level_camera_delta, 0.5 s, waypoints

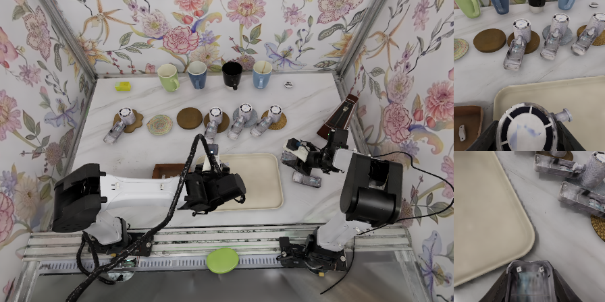R 224 830 453, -69 60 40, 39 -16 91, 42. L -40 752 378, 5 55 83, 100 1 -7, 53. Camera 878, 0 87 50, 100 0 0

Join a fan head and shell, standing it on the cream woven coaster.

R430460470535463491458 L510470475526508493459
